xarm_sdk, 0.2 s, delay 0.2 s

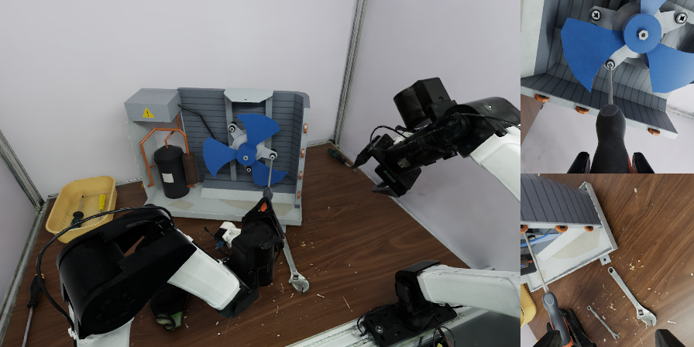R 201 -274 279, 58 15 -80, -66 -48 -57, 61. L 279 -69 181, 90 -44 0, 15 30 94, 31. Camera -191 114 657, 76 -27 -59, -34 -94 0
right.set_servo_cartesian([201.3, -274.2, 278.9, -144.5, -10.6, -61.4])
right.set_gripper_position(559)
left.set_servo_cartesian([279.5, -69.3, 181.3, 90.2, 19.5, 64.1])
left.set_gripper_position(279)

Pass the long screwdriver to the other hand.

right.set_servo_cartesian([201.6, -274.0, 279.0, -144.4, -10.6, -61.3])
right.set_gripper_position(564)
left.set_servo_cartesian([263.6, -59.2, 180.8, 90.2, 19.7, 63.6])
left.set_gripper_position(0)
